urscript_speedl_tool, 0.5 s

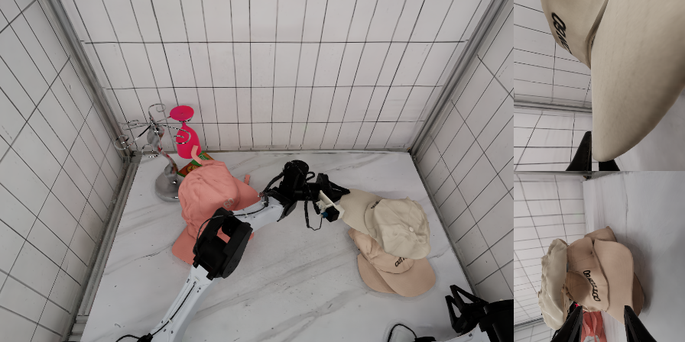R 505 809 250, -17 31 93, 4 95 -31, 39. L 269 762 543, 99 16 7, -13 95 -28, 4. Camera 903, 0 77 64, 100 0 0

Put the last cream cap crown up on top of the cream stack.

speedl(in_tool([0.000, 0.000, 0.000, 0.00, 0.00, 0.00]), a=5) # right
rq_move(146) # right
speedl(in_tool([0.000, 0.001, 0.000, 0.00, 0.00, 0.00]), a=5) # left
rq_move(255) # left
